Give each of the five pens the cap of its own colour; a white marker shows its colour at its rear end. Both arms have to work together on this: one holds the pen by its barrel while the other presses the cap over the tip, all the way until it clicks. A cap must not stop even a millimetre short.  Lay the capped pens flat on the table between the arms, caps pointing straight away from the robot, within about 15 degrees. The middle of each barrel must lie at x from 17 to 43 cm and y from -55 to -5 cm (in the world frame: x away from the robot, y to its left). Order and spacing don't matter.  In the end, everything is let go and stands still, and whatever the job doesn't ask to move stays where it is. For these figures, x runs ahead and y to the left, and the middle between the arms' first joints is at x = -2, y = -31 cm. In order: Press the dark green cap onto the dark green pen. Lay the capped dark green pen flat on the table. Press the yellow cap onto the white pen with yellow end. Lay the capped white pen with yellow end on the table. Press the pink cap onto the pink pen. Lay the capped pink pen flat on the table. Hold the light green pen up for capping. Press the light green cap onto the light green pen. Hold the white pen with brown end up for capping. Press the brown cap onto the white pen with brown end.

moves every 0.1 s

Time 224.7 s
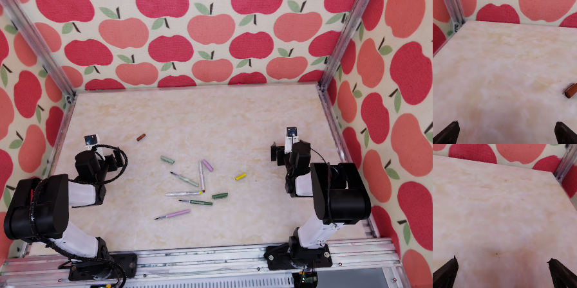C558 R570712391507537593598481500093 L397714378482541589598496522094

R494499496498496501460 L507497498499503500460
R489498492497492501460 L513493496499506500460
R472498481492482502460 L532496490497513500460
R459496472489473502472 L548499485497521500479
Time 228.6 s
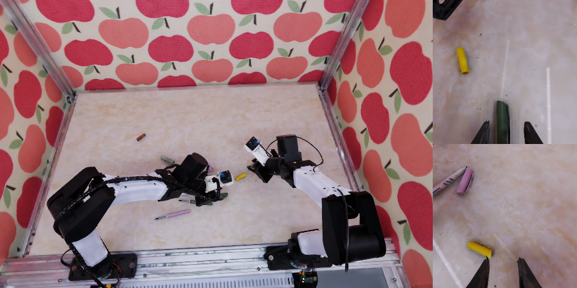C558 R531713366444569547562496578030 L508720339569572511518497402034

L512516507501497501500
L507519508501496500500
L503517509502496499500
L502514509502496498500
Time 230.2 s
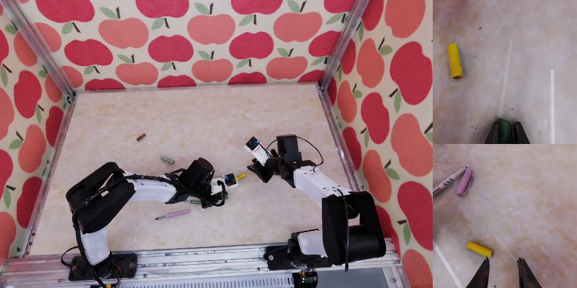C558 R531713367444568547562496578030 L512727341569571514521498402016

L497503499499500501485
L498503499
L498503498
L498492498
L498482498
L495470499498497501490
L492459501497494500490
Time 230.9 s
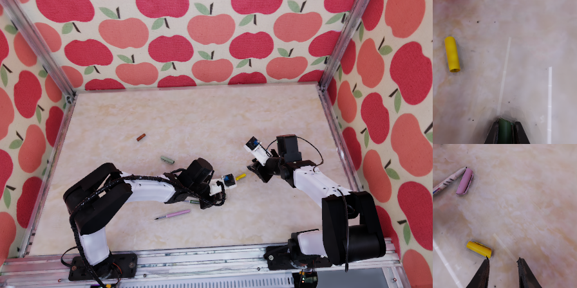C558 R531713367444568547562496578030 L509727340567574512522496403016

R495498496500498500500 L484452508494484496490
R490496491500496500500 L478448514491475492490
R476495479500490500500 L461456521486460488490
R466493468500485500500 L447468520480451485490
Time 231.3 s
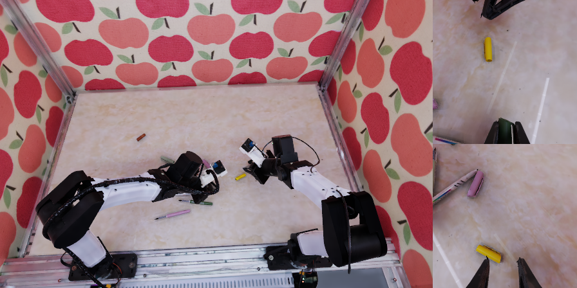C558 R525712363441568543556496583030 L500716343566572522547485413016

R453501452500478500500 L439478521478444480490
R446511442498474499500 L440477525480440476490
R445521438497473498500 L443474528486439470490
R448523442498475498500 L445470532492438467490
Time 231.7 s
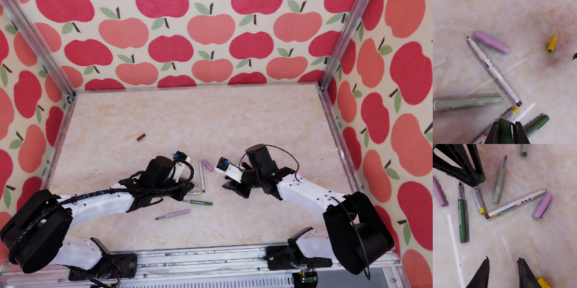C558 R504713345430568523526495596030 L477716346556571543582459460016

R459521456499481499500 L443468533498437464490
R469519467499486499500 L442465535503437463490
R484513483500493500500 L440467536509436463490
R493508492 L437470537514436463490
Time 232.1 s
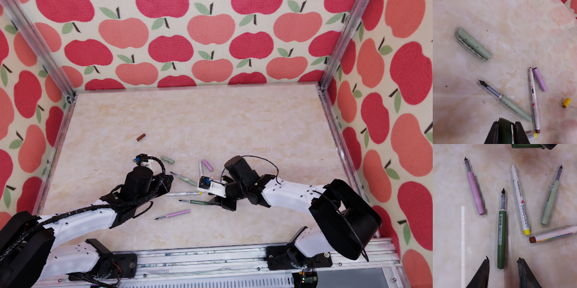C558 R493718334428568509508496600030 L458716351537560571576437514016

R499504498 L434472536520436465490
R502504499 L431469536525435466490
R504506498 L434469534528438470490
R505506497498502499500 L436469531531442474490
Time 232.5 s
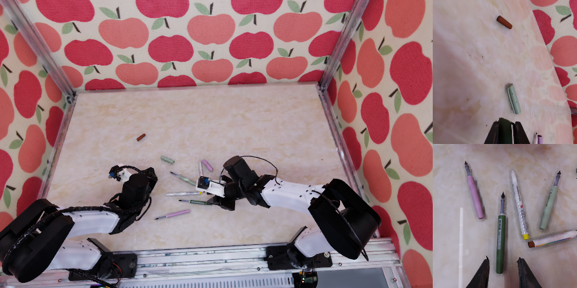C558 R492717334427567510508494599030 L440717359499546589542419542016

R505507497498502498500 L447473524530453480490
R505507497498501498500 L457478518527462484490
R505506497 L473476512522475488490
R503505497 L484475509518484491490
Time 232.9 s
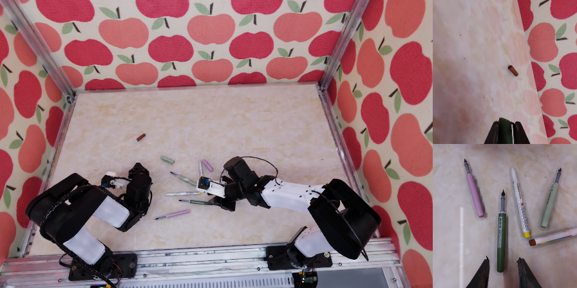C558 R492718334427568510509495599030 L429718363473532591520410538016

R503504498 L492474508514491493490
R502502499 L495481506510494496490
L496486505507496497490
L497488504505497498490
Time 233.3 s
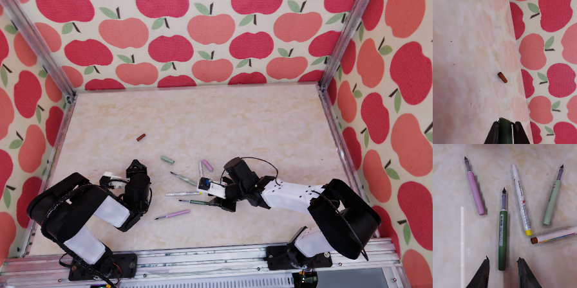C558 R493719334428568510509495599030 L428714364469527591514406532016

L498491504504498499490
L499493503503499499490
L501494503
L501496503
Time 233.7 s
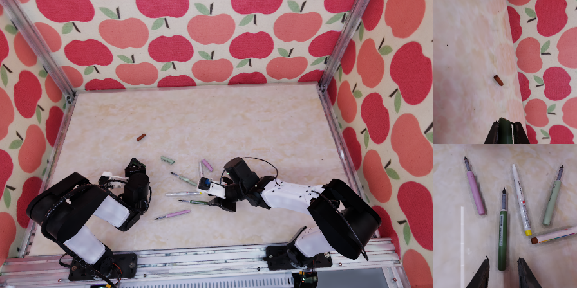C558 R493719334428568510509495599030 L428713364468524592513405530016

L501498502
hold
hold
hold
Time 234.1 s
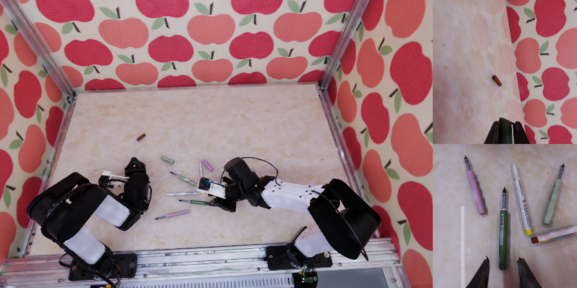C558 R493719333428568509509496600030 L428712365468524592512405529016

R497500500 L508500499499503501490
R494500500 L515499498499505501490
R486500501500501500500 L528500495499509501490
R478498503500502501500 L539500493499513501490
R474498506502503502500 L532501493499511501490
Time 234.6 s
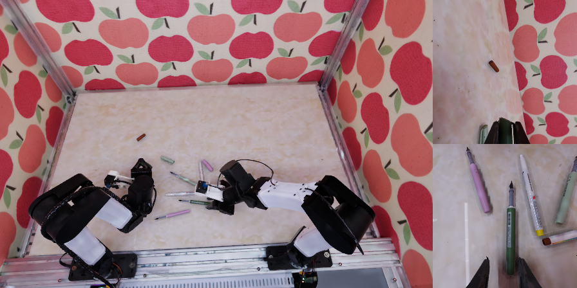C558 R491723331430572507509499600030 L436712363476524594515405528016

R472497511503503504500 L521501495499507501490
R477501512504503505500 L509501497499503501490
R482506512504503505500 L506501498
R485505510505502506500 L504502498
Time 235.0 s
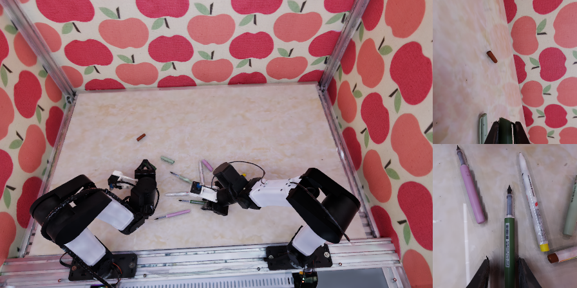C558 R487727333431572508511499599030 L438712363480524595515405527016

R488506508504501505500 L504502499
R491503506504501505500 L504502499
R494502504503501503500 L503502498
R497502501 L502502498
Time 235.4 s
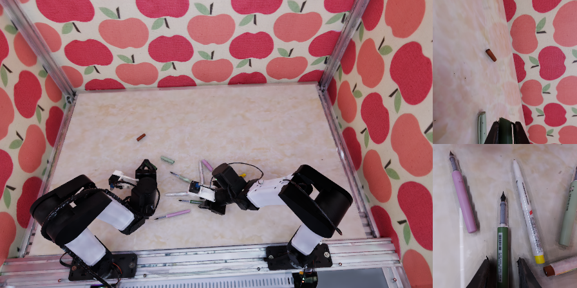C558 R485728334428569510511496599030 L439712363480523595515405527016

R498502500 L501502499
R499502500 L500502499
R499502500
R499502500
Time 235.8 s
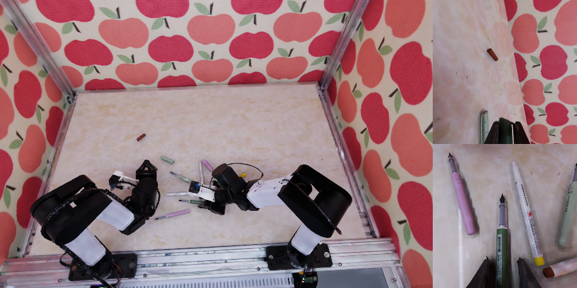C558 R484727335428568511512496599030 L439713362480524595516405528016

R500502500
R501502499500500500471
R501502499499500499471
R502503500499500499489
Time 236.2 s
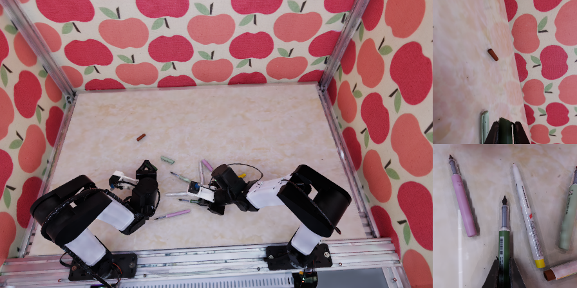C558 R484727334427568512512495599010 L439713362480524595517405528016

R502502500499500499491
R502502500499500499491
R502502500499500499491
R502502499
R501502499
R501494499
R501487499
R499475499497501499491
R497464500495503501491
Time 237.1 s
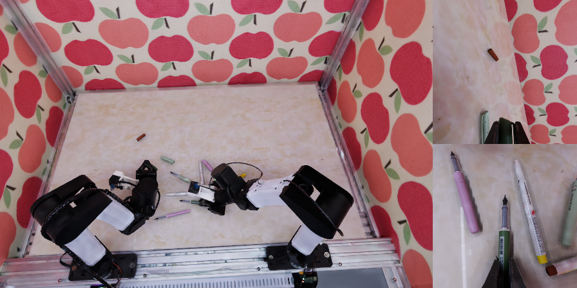C558 R485727333430571509512499599010 L439713362480524595517405528016

R486457506488510504491
R475453511481517508491
R464459514471525514491
R459466513462531518491
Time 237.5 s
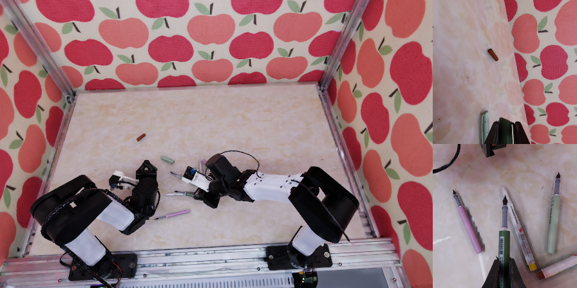C558 R480718338429570509529518594010 L439713362480524595517405528016

R459471512459532521491
R456466514462532524491
R458461515473526526491
R461460516481520525491
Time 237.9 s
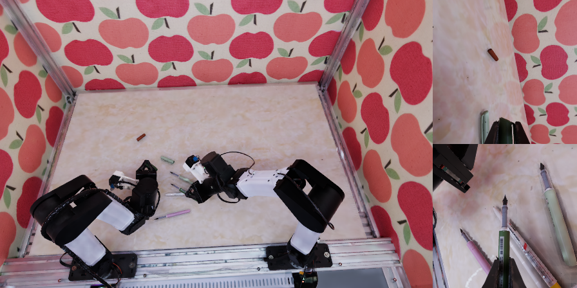C558 R474720341424565509553553566010 L439713362480524595517405528016

R469463512490512521491
R476466508497506517491
R481468505501501514491
R483471504504499512491
